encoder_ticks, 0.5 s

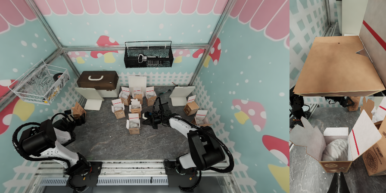R joints 17 88 44 -14 -58 -54, 256 -72 113, 0 89 -46, 100 0 0, 2. L joints 37 102 21 62 28 10, 352 473 57, 94 13 -32, 14 -99 -1, 93. Camera -55 -76 795, 63 0 -77, 0 -100 0
2242,3048,2552,1886,1392,1435,2,2467,3213,2288,2749,2365,2163,93

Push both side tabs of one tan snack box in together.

2249,3045,2562,1833,1420,1419,2,2540,3011,2211,2537,2468,2211,93
